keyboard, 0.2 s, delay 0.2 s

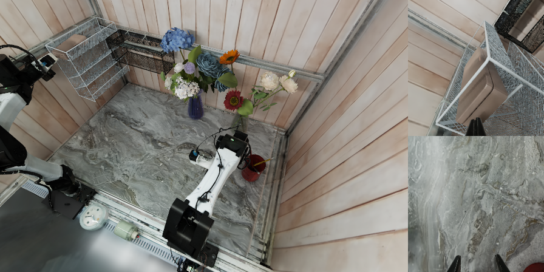R 31 675 292, -32 94 12, 38 2 92, 29. L -650 454 732, 30 0 95, 48 86 -15, 0. Camera 860, 1 82 58, 100 -1 0

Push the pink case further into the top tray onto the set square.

L> d5 w17 l1
